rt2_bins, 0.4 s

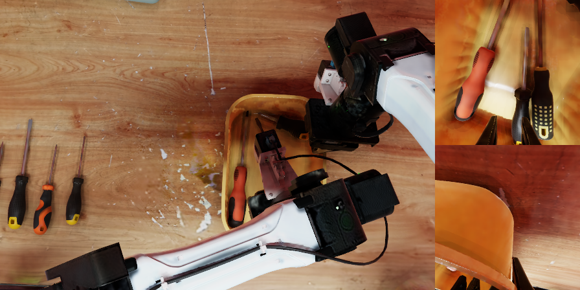R 291 -170 48, -28 19 -94, -1 -98 -20, 4. L 194 -96 56, 15 12 -98, 33 -94 -6, 25. Camera 157 0 763, 18 0 -98, 4 -100 1

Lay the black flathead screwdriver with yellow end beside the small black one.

0 128 128 128 128 128 127 255 128 129 107 128 128 128 187
